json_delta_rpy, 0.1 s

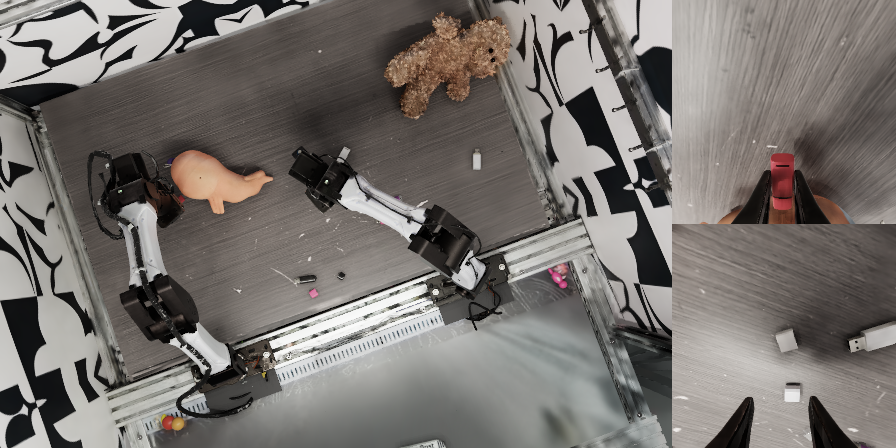R 319 -56 49, 8 6 -100, 36 -93 -3, 41. L 417 308 40, 0 -6 -100, 94 35 -2, 17. Camera 172 -28 1389, 5 -1 -100, -34 -94 0

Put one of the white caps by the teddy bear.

{"right": {"position": {"x": -4.8, "y": -4.6, "z": -3.9}, "rotation": {"roll": -1.1, "pitch": 1.5, "yaw": 0.0}}, "left": {"position": {"x": 0.4, "y": 0.4, "z": -4.9}, "grip": 0.11}}
